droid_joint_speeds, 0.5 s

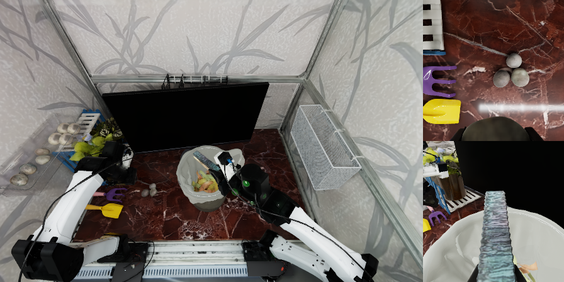R joints 47 47 54 -23 -1 0, 211 -78 340, 66 70 -28, 73 -68 0, 23. L joints -5 70 68 -71 -2 -5, 250 291 201, 32 2 -95, 1 -100 -1, 49. Camera -122 -65 894, 65 -1 -76, -1 -100 0

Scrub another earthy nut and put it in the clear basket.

[0.00, 0.00, 0.00, 0.00, 0.00, 0.00, 1.00, 0.19, 0.21, 0.95, -0.39, 0.62, 0.72, 0.92]
